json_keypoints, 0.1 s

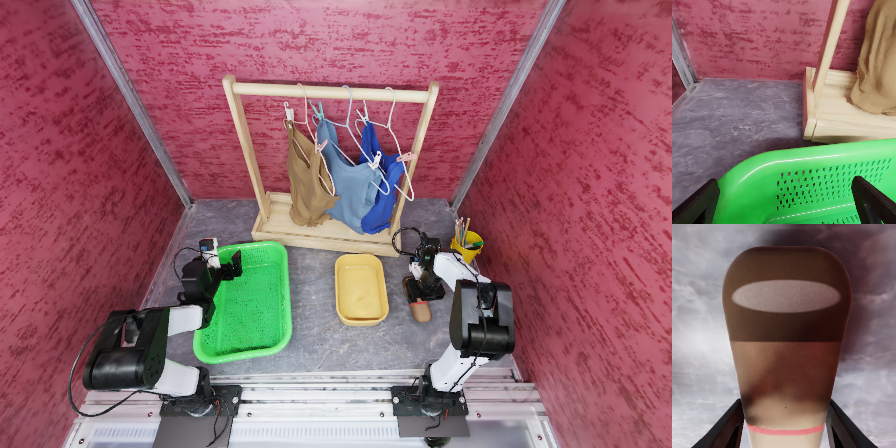R 282 -329 38, -1 0 -100, 13 -99 0, 60. L 393 314 123, 96 -2 -27, 0 -100 7, 96. Camera -120 -26 899, 64 -3 -77, 0 -100 3
{"right": {"points": [283.6, -328.0, 157.9, 277.4, -289.1, 37.8, 287.6, -368.0, 38.0]}, "left": {"points": [278.0, 316.6, 155.6, 393.4, 256.7, 126.7, 393.3, 372.0, 118.6]}}

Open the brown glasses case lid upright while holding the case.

{"right": {"points": [281.2, -326.0, 180.4, 275.6, -291.0, 60.6, 282.4, -359.8, 60.2]}, "left": {"points": [267.2, 315.0, 176.4, 382.5, 255.1, 147.0, 382.4, 370.4, 139.0]}}
